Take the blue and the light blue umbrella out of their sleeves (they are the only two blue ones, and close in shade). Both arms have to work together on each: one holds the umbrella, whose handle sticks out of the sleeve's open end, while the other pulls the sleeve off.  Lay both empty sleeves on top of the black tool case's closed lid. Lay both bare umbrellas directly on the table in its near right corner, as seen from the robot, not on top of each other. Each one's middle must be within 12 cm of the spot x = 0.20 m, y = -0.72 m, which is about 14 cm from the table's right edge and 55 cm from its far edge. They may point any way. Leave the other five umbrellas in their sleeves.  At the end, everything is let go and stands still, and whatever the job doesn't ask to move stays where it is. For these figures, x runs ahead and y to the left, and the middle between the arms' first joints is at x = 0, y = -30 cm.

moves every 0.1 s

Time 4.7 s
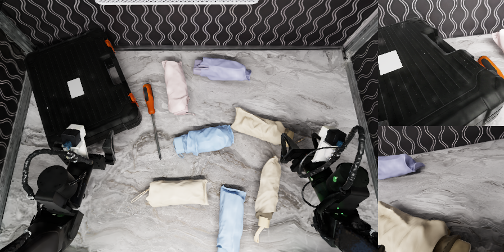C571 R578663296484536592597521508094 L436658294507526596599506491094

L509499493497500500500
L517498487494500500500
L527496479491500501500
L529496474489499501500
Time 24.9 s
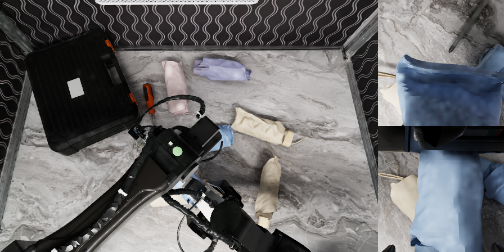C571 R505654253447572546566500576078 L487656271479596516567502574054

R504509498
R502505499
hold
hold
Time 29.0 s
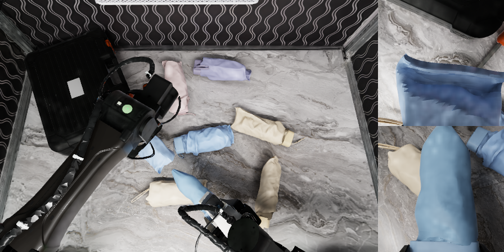C571 R515656245452576544567499575053 L467651288475595518564501577054

R509507491496499495490 L495498508504500503490
R498493499 L499503503502501503490
R494488502502499504490 L499504502
R494488503503499504490 L500504501
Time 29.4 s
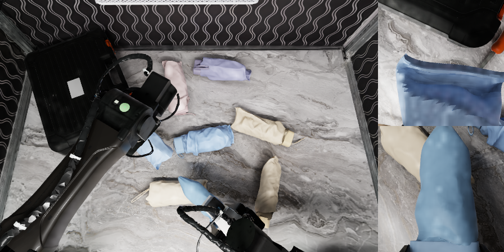C571 R519661242458582539566499575053 L466649290473594522563500578054

R494488503503499504490 L500505500
R495489504503500504490 L500503499
R495490503502500503490
R495492503502500502490
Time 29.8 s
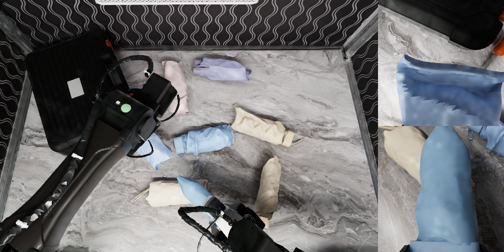C571 R518659242456580540566499575053 L465650290472594522563500577054

R496495503
R498498502
hold
hold
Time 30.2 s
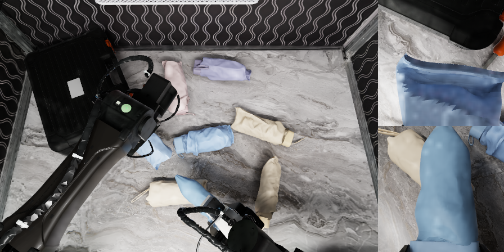C571 R518657242455580540566499575053 L465650290472594522563501577054

hold
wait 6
R512502502499502501490 L494499503499501499490
R523502505498504501490 L489499505499503499490
R536503506498507502490 L483499508499505499490
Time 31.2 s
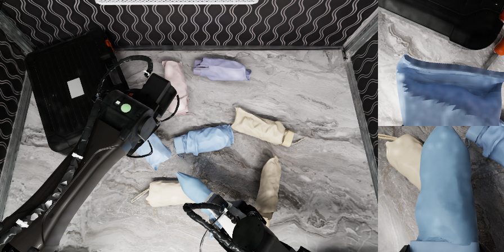C571 R518656244453579541567501575053 L465651290472594522565501576054

R547507504497508501490 L477498511500505499490
R551514499495507499490 L476494513501506498490
R551517496493505498490 L476491514502508497490
R548519495492504499490 L476489515502509496490
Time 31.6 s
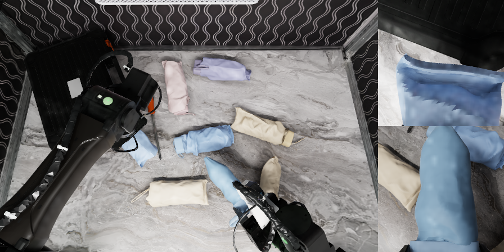C571 R535654251457575549578503563053 L456653293472594520569505573054

R538518492492502499490 L480490513502508496490
R535518490492501500490 L478491515502509496490
R536517490491501501490 L476492516502510496490
R526517488492498501490 L482491513502509496490
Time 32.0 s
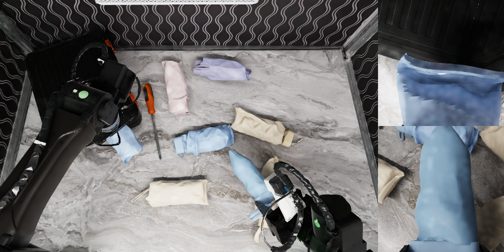C571 R549655254461576552584506555053 L447653296474594521573506568054

R528517488492499501490 L479490514502509496490
R527516487492498503490 L477490515502510496490
R519515486492498504490 L484490513503509496490
R522514484493499504490 L479490515503509497490
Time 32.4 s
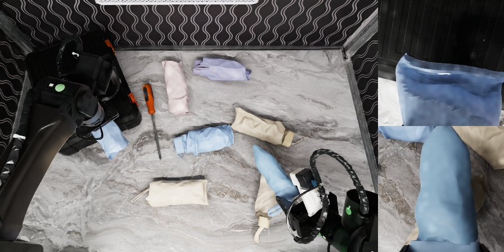C571 R561656256465577554588506548053 L440653299476595521578506563054

R520513480493498505490 L478490517503510497490
R527513476492500507490 L473489519503511497490
R530512474492501507490 L468489522503511496490
R523511469493499508490 L468489525504512496490
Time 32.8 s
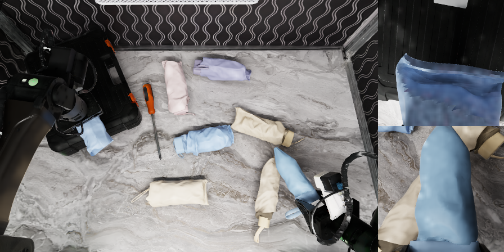C571 R576658253470578554592508539053 L429651302479595522583505556054

R518507468494498510490 L470492526503513497490
R514503469496497510490 L471499526502514497490
R513501470497497512490 L471504526501514497490
R511508471498497512490 L475511523500512497490
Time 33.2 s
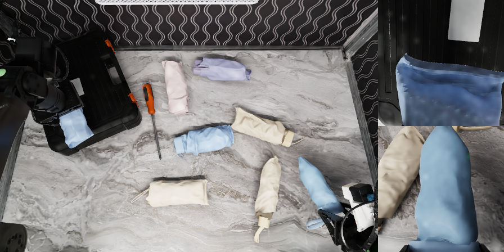C571 R590660246474580554595511530053 L418651308483596523588504547054

R509514472499497513490 L479515523500511497490
R498514478500496513490 L487514519501509497490
R487520486502494513490 L494515517501507496490
R479525492503494512490 L498514515502504496490
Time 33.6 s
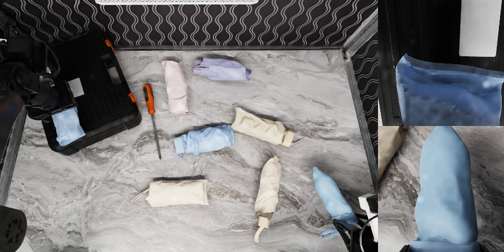C571 R599666241475581552595511529053 L413656310485597521591505540054

R475530493503496513490 L500514515503503496490
R476528493502498513490 L499515514503501497490
R479521495502499512490 L498515512502501497490
R480516497503499512490 L498515510501500497490
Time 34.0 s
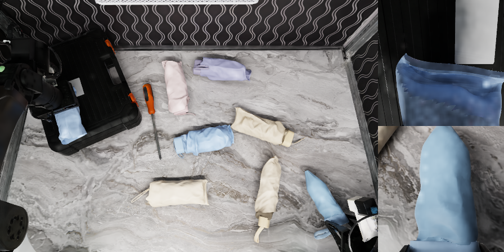C571 R599674240473581552594511531053 L413659312487597522592504539054

R478514497502499513490 L498514509501500497490
R475513496502500513490 L498512508501500497490
R474511496502500514490 L499511507501500497490
R473510495501500514490 L498511507501500497490
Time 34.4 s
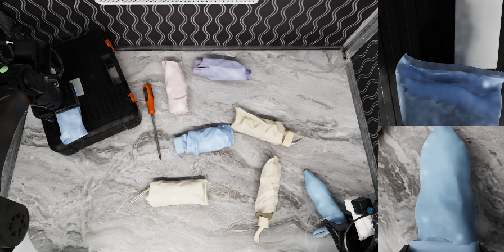C571 R600678241474581552594510532053 L413661312487597521592504538054

R473510495501500515490 L498512507501499497490
R472510495501500515490 L498512507501499497490
R471508494501500515490 L498511507501499497490
R471506493500500515490 L499509506501499497490
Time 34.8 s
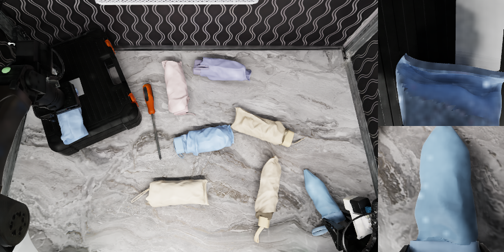C571 R600680242474580554594509532053 L413662313487597521592504538054

R470505492499500515490 L499508506501499497490
R470504491499500515490 L499507506501499497490
R470504491499500515490 L499507506501499497490
R470504491498500515490 L499507506501499497490
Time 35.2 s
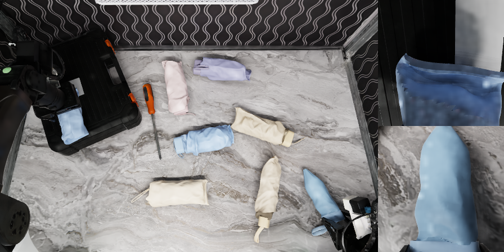C571 R600680242474579555594509532053 L413663313487597521592504538054

R472504490498500515490 L499505505
R476503490497500513490 L499502504
R481502491496500510490 L500500503
R486500493496500507490 L500500502
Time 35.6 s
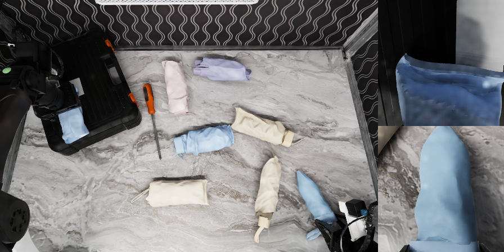C571 R595681241467576555593518532053 L412664314489597521592502539054

R491500495497500505490
R496500497498500502490
hold
hold
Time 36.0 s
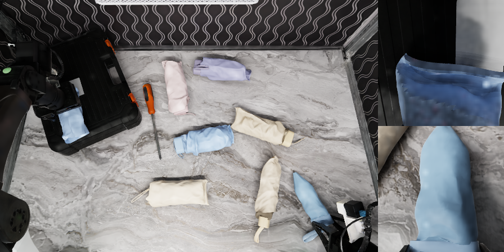C571 R592680239463576554592522531053 L412664314489597522592502539054

R503500500
R503500500
R503500500
R503500500
R503500500
R503500500
R502500500
R502500500
R502500500
R502500500
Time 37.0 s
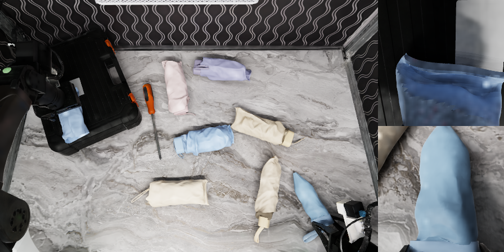C571 R593680239464576553592522532053 L412664314489597522592502539054

hold
R502500501500500500526 L500500500500500500539
R501500501500500500526 L500500500500500500539
R501500501500500500523 L500500500500500500531
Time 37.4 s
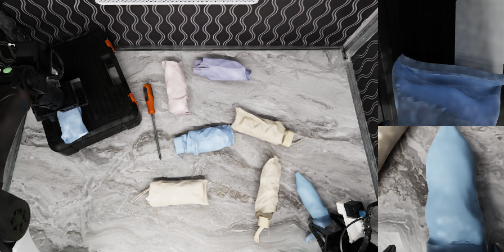C571 R593680239464576553592522532077 L412665314489597521592501539091

hold
L500497500
L500497500
L500497500
L500497500
L500497500
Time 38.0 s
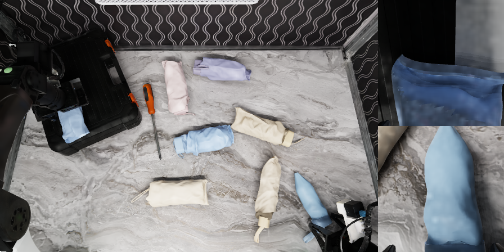C571 R593680239464576553592522532077 L412665314490597521592501539092

R502491499 L501486498502500501500
R503482498 L502475497504500501500
R502464495 L508457493507503503500
R500451492 L515438489510506504500
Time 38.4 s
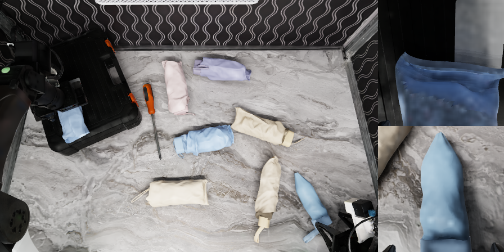C571 R596673240466576555593518532077 L413661314489597523592501539092

R496448489 L524442487510512504500
R490451487497499505500 L532459485507517503500
R486463486496498507500 L531484485502518503500
R485468487496498507500 L534501486499521502500
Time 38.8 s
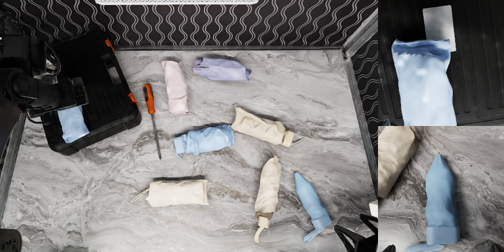C571 R598658239468577556593516531077 L421648311491594532596500526092

R486472488497498506500 L538505488500524502500
R488481490497499505500 L543499489503526501500
R488490492498499504500 L547492490506528500500
R489497494498499503500 L547488492507529500500
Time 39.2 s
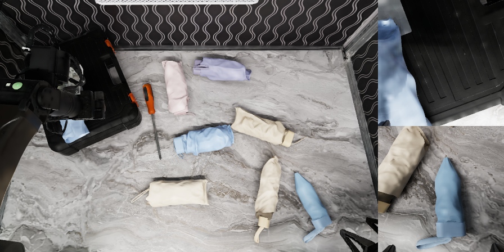C571 R597652237465577554593519532077 L433652307498595532600501503092

R491498495 L546490492507529499500
R493499496 L546493492506529499500
R494499497 L547496491505529499500
R495499497 L547496490505529499500
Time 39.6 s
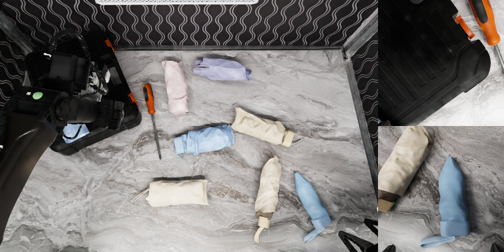C571 R596652237465577554593520532077 L446652304508594534597500477092

R496500498 L547495489506529499500
R498501499 L547494488506529498500
L547493488506529498500
L548492489506529497500
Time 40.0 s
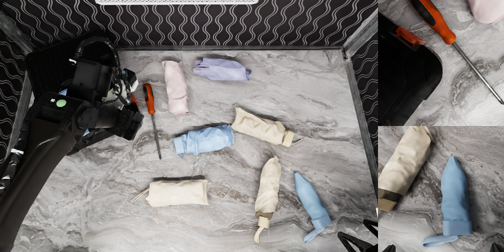C571 R595652236464577553592521532077 L460653302517593532588500452092

L548494488505530497500
L548496487504530497500
L548497487504530497500
L549498489504529497500
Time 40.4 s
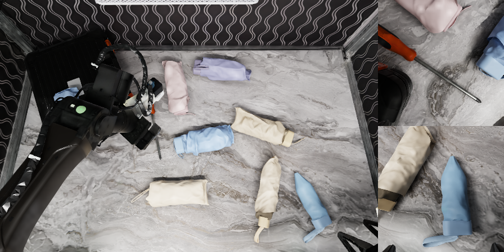C571 R595652236464577553592521532077 L473652298528592529572500430092

L550500490503529496500
L550503489502530497500
L546504488501528497500
L534504489500522498500
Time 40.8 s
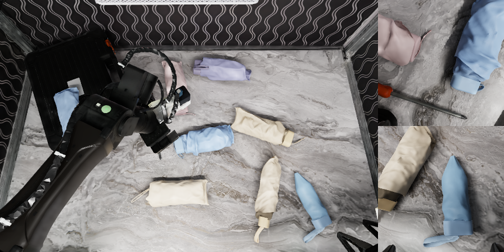C571 R595652236464577553592521532077 L487652297537590523552501414092

L529503488500519498500
L525503488499517498500
L524503489499516498500
L522503489499515498500
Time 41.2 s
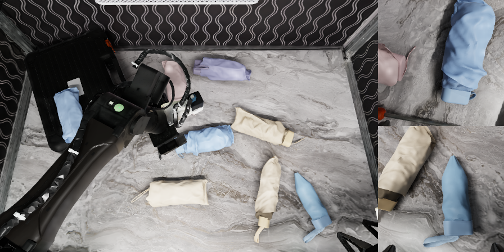C571 R595652236464577553592521532077 L492652296540589519541501409092

L520504488498513499500
L518503489498512499500
L516503490498511499500
L515504490498510499500
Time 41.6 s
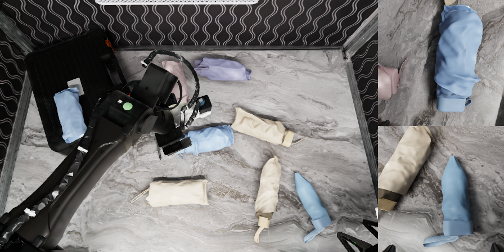C571 R595652236464577553592521532077 L497653295543589516532502405092

L514504489498510499500
L514504490498509499500
L512503491498507499500
L509503492498506499500
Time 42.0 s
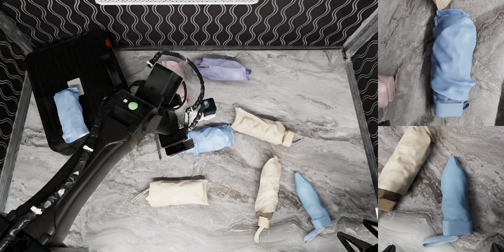C571 R595652236464577553592521532077 L499653294543589514527502404092

L507503492498505499500
L506503492498504499500
L506503493498504499500
L506503493498504499500
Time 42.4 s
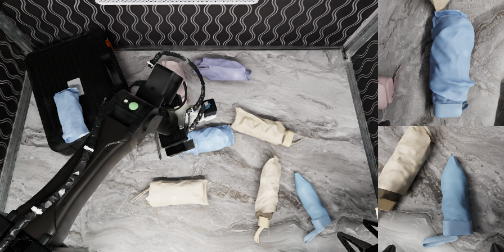C571 R595652236464577553592521532077 L500653294544589513526501403092

L505503494498503499500
L504503495
L502501497
hold
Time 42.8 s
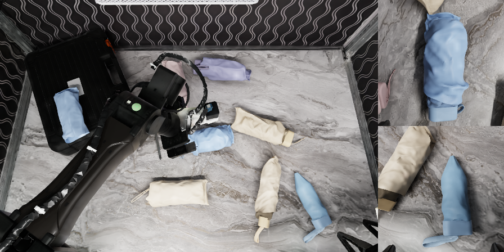C571 R595652236464577553592521532077 L501653292545589511524500403092

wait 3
L508507502
L516512503
L527520506
L535522510
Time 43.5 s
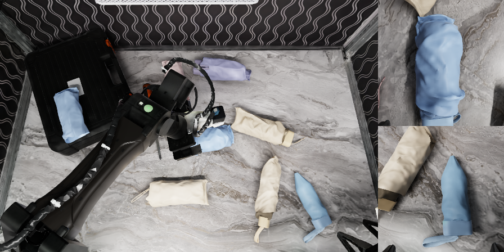C571 R595652236464577553592521532077 L506659291544589507521497402092

L536518514503497499500
L533520516503496499500
L530522517504495499500
L527523517504495499500
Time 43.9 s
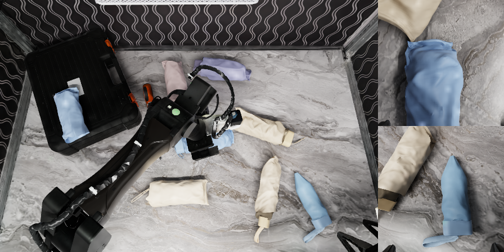C571 R595652236464577553592521532077 L517668293544589506520496402092

L522526515504495499500
L517525515504495499500
L513521515504495499500
L510519514504495499500
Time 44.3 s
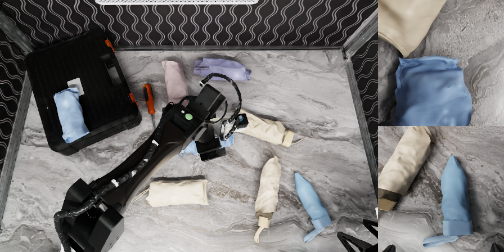C571 R595652236464577553592521532077 L522677294544589506521496402092

L508516512504496500500
L507513511504496500500
L505512509504497500500
L504511509503497500500
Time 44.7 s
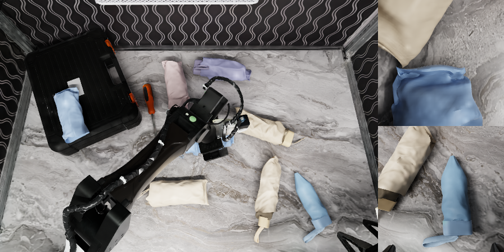C571 R595652236464577553592521532077 L524680295545589508522498402092

L503512508503497500500
L502513507502497500500
L502514506502497501500
L501512506502497501500
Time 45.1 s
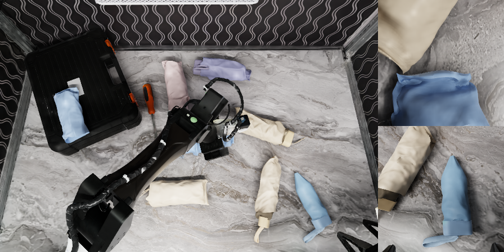C571 R595652236464577553592521532077 L525683296545589508521498402092

L501510505501497501500
L500507505501497501500
L499505505501497501500
L500504505502497501500
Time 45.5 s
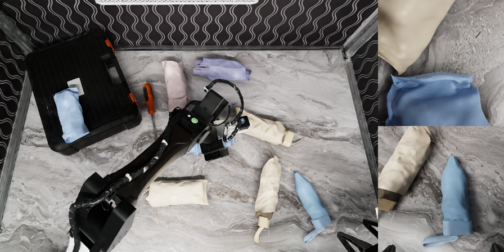C571 R595652236464577553592521532077 L525684296545589508522498402092

L500503505502497500500
L500503505502497500500
L499503503
L499502501
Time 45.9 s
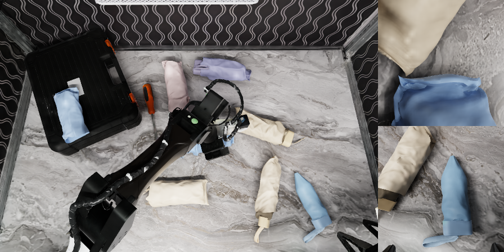C571 R595652236464577553592521532077 L525685297545589511524500403092

hold
hold
hold
L500498500
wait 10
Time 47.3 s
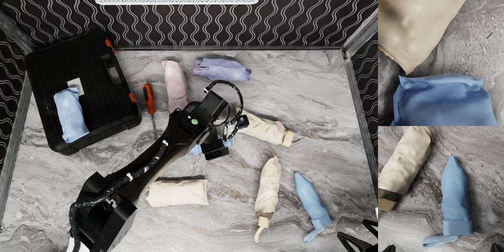C571 R595652236464577553592521532077 L525685297544589511525500403092

L500499500500500500460
L500498500500500500460
L500498499500500500460
L500499499499500500460
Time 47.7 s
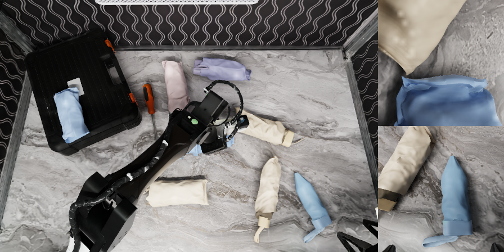C571 R595652236464577553592521532077 L525685297544589511525500403056

L500499499500500500460
L500498499500500500460
L500499499500500500460
R495499503501499500500 L500487500
R490499506 L500475500
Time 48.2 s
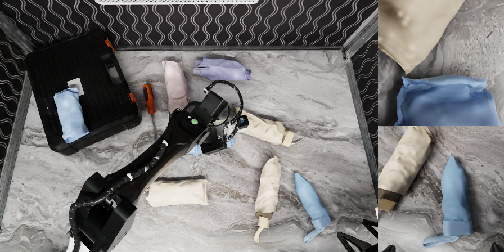C571 R595652236464577553592521532077 L525685297544589511525500403056

R486498509502498500500 L501460500
R484497512503497499500 L502447502
R484496513504498499500 L504439504502500498490
R489496511504500500500 L502451502
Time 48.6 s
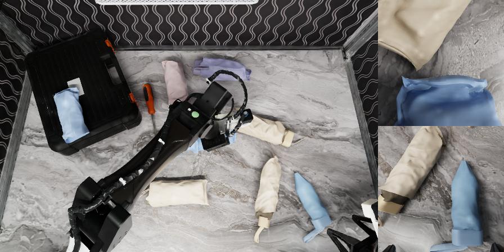C571 R590653238462577551591520537077 L525676297543590510525499403056

R488495513505500500500 L497452498501495499490
R486495515505499500500 L491458493500489500490
R486495514505499500500 L489460492500488500490
R486494516506499500500 L489458494503482498490
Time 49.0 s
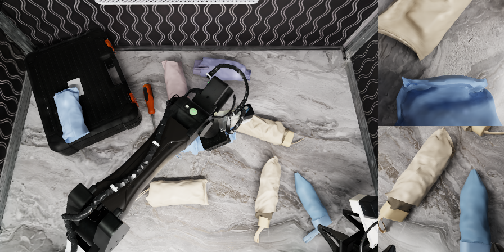C571 R584652241461576551589519541077 L523667295541591511532497405056

R485494518506500501500 L488462496505478497490
R481494520506498501500 L487472497505473498490
R481494520507499501500 L488477501506471497490
R482493521507499500500 L490479505507469496490
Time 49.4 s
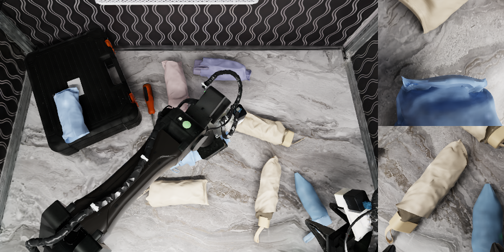C571 R576652244457574551587519546077 L517664290534592518552497415056

R483493521507500500500 L489478505508468496490
R484493522507500499500 L489476507509468495490
R486494523507500499500 L489474507510468495490
R485494523507500498500 L488474506509468495490
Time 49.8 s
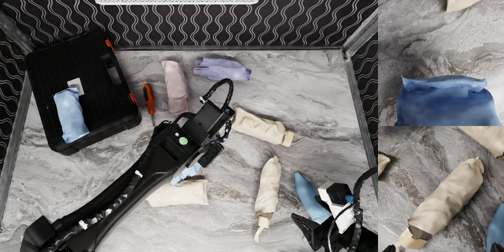C571 R568652248453572551584518552077 L512663287526593527574499432056

R485493523507500498500 L487476506509468496490
R483492521508500498500 L485478504509467496490
R482491520509501498500 L484479503508467496490
R480490517510500498500 L483479502508467497490
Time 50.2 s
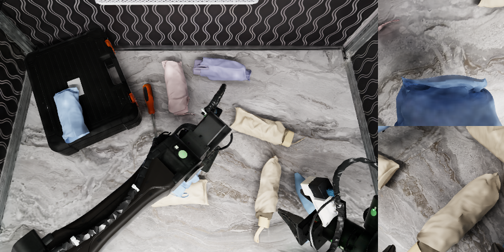C571 R560652251450571549580517557077 L508662284516592535590502456056

R479489516510500498500 L482479503508467497490
R479489514511500499500 L480481500507467498490
R479489512511500499500 L477483498507467499490
R479488510511501500500 L476484496506467499490
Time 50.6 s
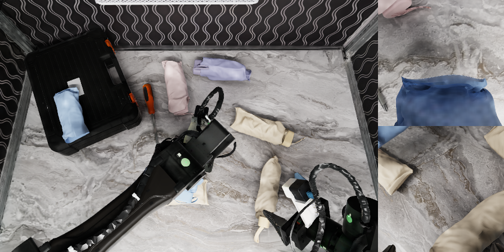C571 R551652250448570549577514563077 L504661283505591541599502483056

R478486509511501500500 L475484495506467500490
R478486509511501501500 L474483495506467500490
R478486509511501501500 L474483495506467500490
R477486510511501502500 L474482495506467500490
